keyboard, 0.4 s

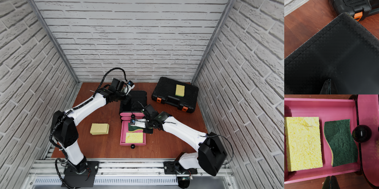R 13 759 335, -42 89 20, 7 -19 98, 0. L -81 681 525, 47 74 49, 73 -1 -68, 0. Camera 882, 1 78 63, 100 -1 0

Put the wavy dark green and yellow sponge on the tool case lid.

R> w1
